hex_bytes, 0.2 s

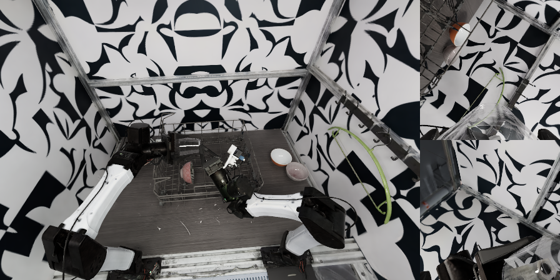R -29 487 409, -52 -47 71, 1 83 56, 87. L -101 524 462, 83 33 44, 3 -83 55, 69. Camera 862, -1 73 69, 100 1 0

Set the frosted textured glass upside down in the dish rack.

8007F081180380F7F300081481B7F47F78168035D1
